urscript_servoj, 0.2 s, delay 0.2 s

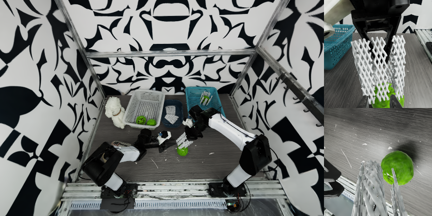R joints 29 95 79 -69 -27 19, 239 -82 148, -15 44 -89, 17 -87 -46, 0. L joints -34 89 27 49 45 11, 232 -5 143, 15 -97 -18, -99 -15 -2, 22. Camera -127 63 907, 63 0 -78, -1 -100 0
servoj([0.5133, 1.6507, 1.3763, -1.2010, -0.4689, 0.3342]) # right
rq_move(255) # right
servoj([-0.5969, 1.5541, 0.4698, 0.8635, 0.7879, 0.1893]) # left
rq_move(193) # left

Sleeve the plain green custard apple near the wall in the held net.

servoj([0.3688, 1.5296, 1.2263, -1.1672, -0.5461, 0.1279]) # right
servoj([-0.6000, 1.5109, 0.4743, 0.4802, 0.7325, 0.4017]) # left
rq_move(194) # left
